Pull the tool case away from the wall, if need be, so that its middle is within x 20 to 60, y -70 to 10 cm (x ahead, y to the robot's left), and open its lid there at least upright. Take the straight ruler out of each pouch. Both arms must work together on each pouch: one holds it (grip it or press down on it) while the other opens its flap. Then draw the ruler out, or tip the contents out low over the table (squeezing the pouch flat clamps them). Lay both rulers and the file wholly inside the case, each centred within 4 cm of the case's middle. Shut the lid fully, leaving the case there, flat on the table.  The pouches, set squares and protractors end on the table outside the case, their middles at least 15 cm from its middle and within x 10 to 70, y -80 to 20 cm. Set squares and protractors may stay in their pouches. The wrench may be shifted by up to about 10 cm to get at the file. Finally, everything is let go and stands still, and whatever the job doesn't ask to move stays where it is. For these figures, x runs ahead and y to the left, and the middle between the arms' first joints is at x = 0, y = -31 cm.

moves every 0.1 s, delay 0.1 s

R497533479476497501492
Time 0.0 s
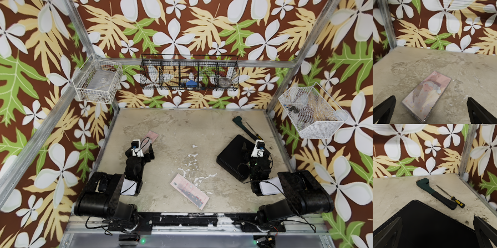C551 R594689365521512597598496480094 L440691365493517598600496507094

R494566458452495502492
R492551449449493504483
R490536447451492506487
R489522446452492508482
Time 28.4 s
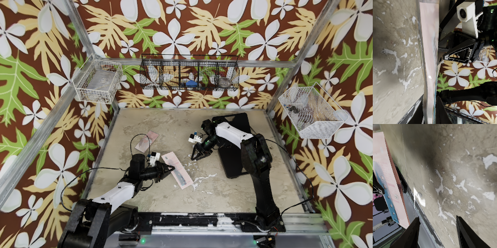C551 R512701348439566456555575536049 L486694331588533533527406521013

R509503500504499497500 L501514504489496513490
R518506500508498494500 L502529507476492525490
R522505497508499493500 L511525515472493533490
R523501495508500494500 L514521520472495537490
R514494499508500497500 L515517520472496538490
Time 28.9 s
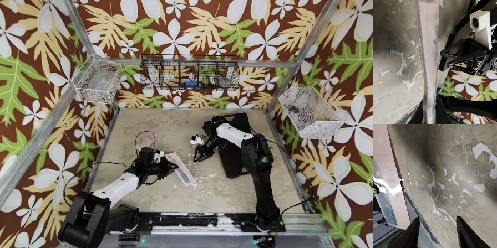C551 R516704346443570456559571538049 L491696335580554526544417536013

R507493501507500499500 L514514518473496539490
R503495503505500500500 L519509523477496535490
R502497502504500500500 L524503528482497531490
R502496501503500500500 L519505526488497523490
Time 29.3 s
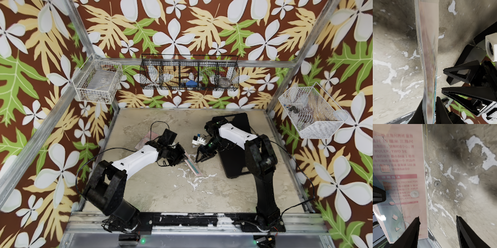C551 R518703346445573459561569540049 L505696349557582510569447549013

R501496500503500501500 L515506522493497515490
R497495496 L505510511497497509490
R495495494 L500515505498497506490
R495497495 L498511503500497503490
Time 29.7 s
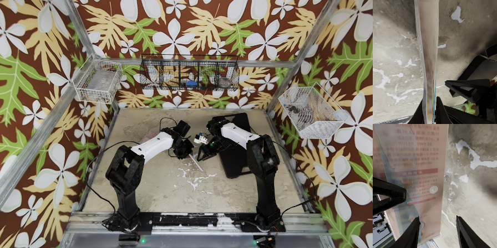C551 R520703348445574462562567542049 L508699352546589503574459553013

R496498497 L498508503500498502490
R497499497 L499508503500498503514
R497499497 L498507503500498503507
R497499497 L499507503500498502505
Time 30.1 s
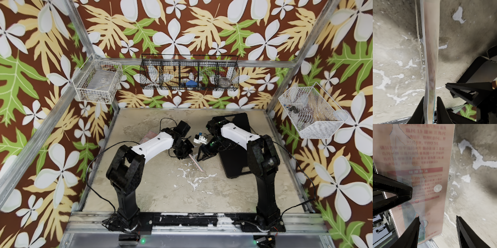C551 R519703347445574462561567542049 L508700352546589503574459553019

L497507501499498503500
R503500504 L498506500499498502500
R503500503 L499505500
R503500503 L499505499
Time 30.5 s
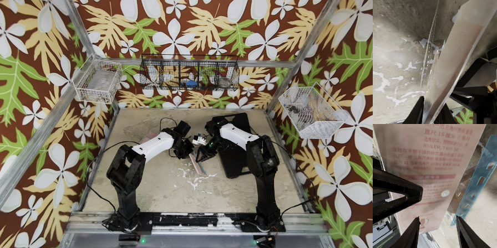C551 R518702346444573461560568542049 L508700353546589504574460554021

R502500502 L499505499
R502500502 L498504498
L498502498
L498501497
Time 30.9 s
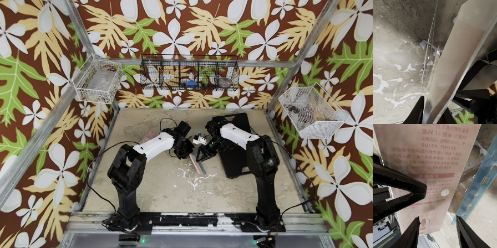C551 R519702346444573461560568542049 L508701353545589504574460555021

L499499497500501501479
L499499498500501501479
L497501497498499501486
R496503497 L498501496498499501488
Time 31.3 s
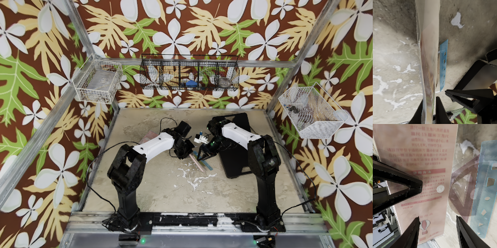C551 R520702347443573462560568541049 L508701354545589505574459553013

R497503497 L498501496498500501488
R498503498 L498501497498500501488
R498503498 L485500486493500507490
R498503498 L473499476488500513490
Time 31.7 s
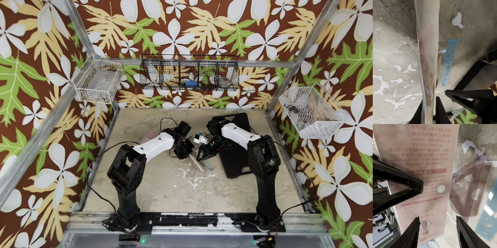C551 R519702347443573462560568542049 L508701353544590505574460554012

R499502499 L468495472489501513490
R503503503 L467490473491501510490
R505502505 L474478482498502503490
R505502505 L478468487504503497490
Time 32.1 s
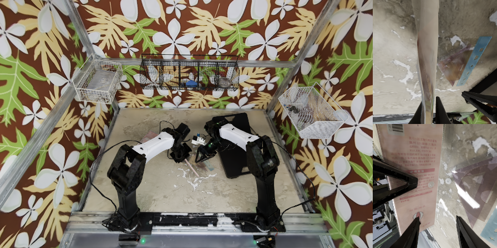C551 R518702345444573461559568543049 L501703346533594493578477558012

R504502504 L483462495511504490490
R503502503 L488461500515505485490
R501502501 L486471495518505480490
R500502500 L484479492520505476490
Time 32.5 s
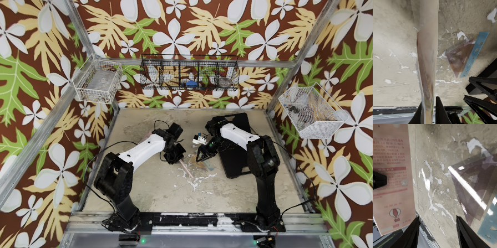C551 R519702346444573461559568542049 L494696342538592498577469556012

R500502500 L483486489522506474490
L486484495526507471490
L490487499529508470490
L491489501531508470490
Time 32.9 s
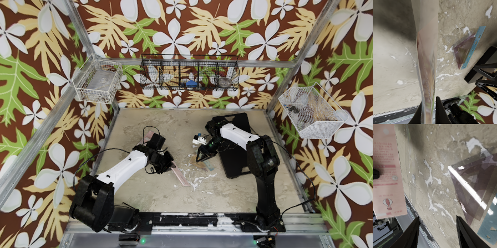C551 R519702346444573461560568542049 L484698334556583509568448552012

L492494501531507472490
L491497501531506474490
L493494505531506476490
L496490509532507479490
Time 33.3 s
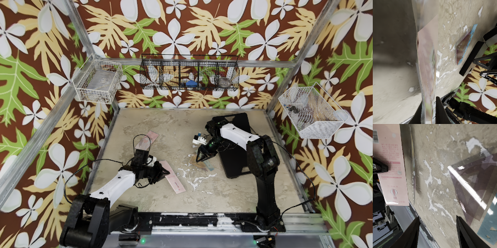C551 R519702346444573461560568542049 L477706329572565522552427544012

R507508509506501489500 L495499504523504484490
R514516517512501478500 L493511497514502487490
R515518524517501472500 L496505499511502491528
R513517527520501470500 L499495503510503494528
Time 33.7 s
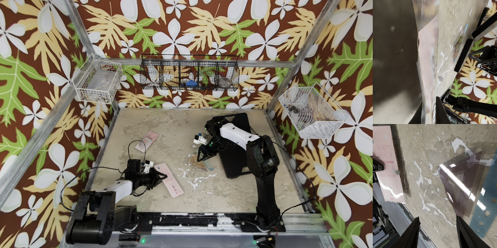C551 R522705350455583468569555546049 L474712326581550530539415535019

R511516526520500470500 L493489487506507497521
R511515528521501470500 L486481474505511496500
R509514527520501472500 L479473479505508496500
R507513525519500474500 L478467487505505495500
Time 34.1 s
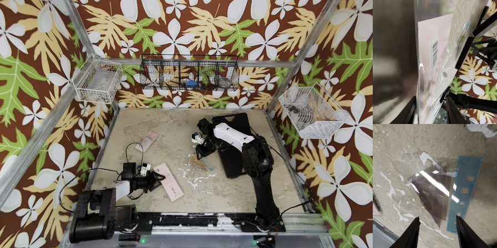C551 R523709355478596482579528555049 L470712323581550529539416537039

R503510520516500480500 L483464496508503496500
R500508516513499484500 L487462503511502497500
R500504512509500490500 L495470502510503497500
R501500510506501494500 L499477502509503497500
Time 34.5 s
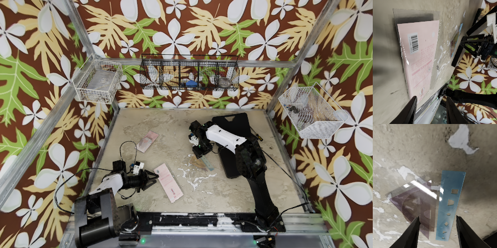C551 R523714359497600494580505559049 L463705323582549530539415535039

R502498507504501497500 L502484501507502497500
R501497505503501498500 L501486502507501497500
R500497504 L500486505508501497500
R500497503 L500486505508501497500
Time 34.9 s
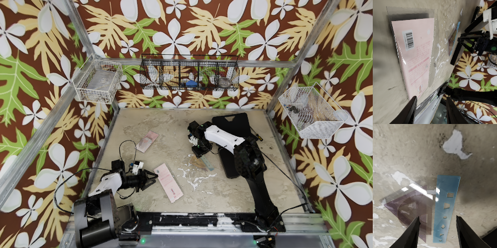C551 R523714361501600497581501559049 L463703322582549529539414534039

R500498502 L500488506507501498500
L500491505506501499500
L500495503504500500500
hold
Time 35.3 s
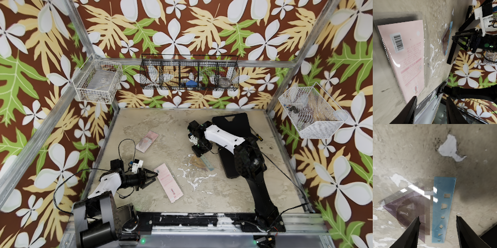C551 R523713362501600499581499559049 L463700323584545531537412528039

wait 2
L500502500
L500502499
L500502499
L500502499
L500502499
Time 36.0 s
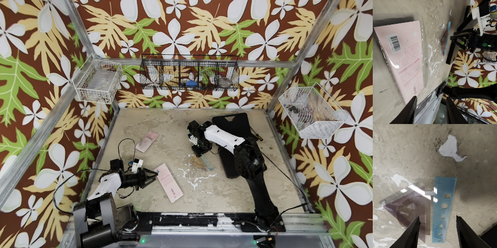C551 R523713362502600499581499559049 L463700323584545532537411527039

L500502499
L500502499
L500502499
hold
